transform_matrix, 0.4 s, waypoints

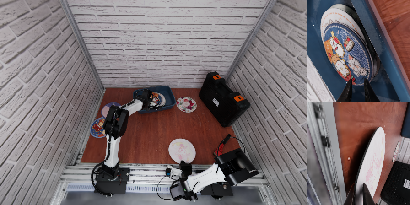R 69 -127 29, 77 1 -63, 63 2 77, 11. L 506 106 72, 58 -17 -79, -74 28 -61, 20. Camera -127 59 886, 63 1 -78, 2 -100 1
right matrix: -0.016 0.633 0.774 0.069 1.000 0.019 0.005 -0.127 -0.011 0.774 -0.634 0.029; gripper: 0.011
left matrix: -0.326 -0.744 0.584 0.506 -0.945 0.283 -0.167 0.106 -0.041 -0.606 -0.795 0.072; gripper: 0.020

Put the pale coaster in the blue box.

right matrix: -0.043 0.386 0.922 0.092 0.998 0.061 0.021 -0.130 -0.048 0.921 -0.388 0.114; gripper: 0.000
left matrix: -0.376 -0.718 0.586 0.497 -0.927 0.291 -0.237 0.098 -0.001 -0.632 -0.775 0.117; gripper: 0.027
